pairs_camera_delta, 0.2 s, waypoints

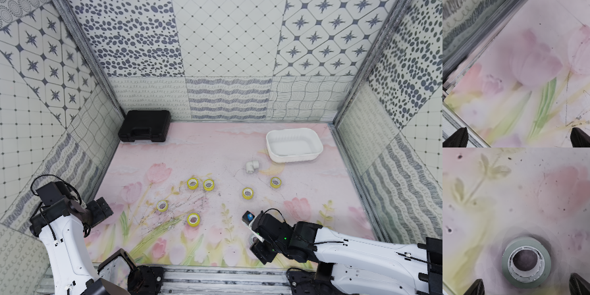R 133 320 717, -27 37 89, 67 -60 45, 69. L -426 240 689, -25 34 91, 75 -52 40, 93. Camera 805, -3 -63 -77

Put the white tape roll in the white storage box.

R: position x=-6 y=+10 z=+23 rotation rx=+0.1 ry=-0.8 rz=+0.2 grip=-1
